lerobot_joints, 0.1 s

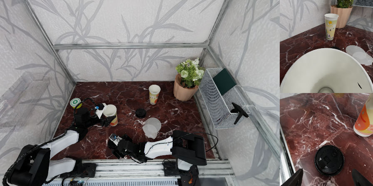R joints 77 93 37 16 16 13, 132 80 80, 44 67 -60, 84 -54 0, 84. L joints -14 71 24 26 36 12, 305 126 167, 59 -75 -29, -79 -62 2, 79. Camera -124 -66 894, 63 0 -77, -2 -100 -1
{"right_j1.pos": 77.3, "right_j2.pos": 92.9, "right_j3.pos": 37.3, "right_j4.pos": 16.2, "right_j5.pos": 16.1, "right_j6.pos": 12.8, "right_grip.pos": 89, "left_j1.pos": -13.8, "left_j2.pos": 70.6, "left_j3.pos": 23.8, "left_j4.pos": 26.0, "left_j5.pos": 36.3, "left_j6.pos": 11.8, "left_grip.pos": 84}

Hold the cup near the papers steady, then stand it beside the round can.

{"right_j1.pos": 77.9, "right_j2.pos": 93.1, "right_j3.pos": 36.2, "right_j4.pos": 18.2, "right_j5.pos": 19.4, "right_j6.pos": 14.4, "right_grip.pos": 90, "left_j1.pos": -14.5, "left_j2.pos": 73.3, "left_j3.pos": 21.6, "left_j4.pos": 32.8, "left_j5.pos": 34.2, "left_j6.pos": 10.6, "left_grip.pos": 82}
